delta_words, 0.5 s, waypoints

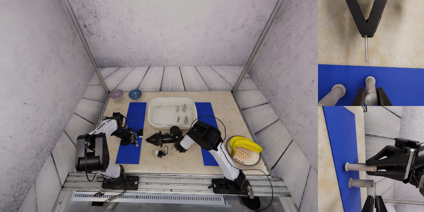R -98 789 395, -100 3 -5, -3 -100 0, 2. L -183 797 390, 48 88 0, 2 -2 -100, 13. Camera 862, -3 76 65, 100 4 0

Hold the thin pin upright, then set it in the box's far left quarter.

R left 10 down 8 near 2 tipnear 1 tipright 1 close 2 L right 2 down 8 tipaway 1 tipright 1 close 13
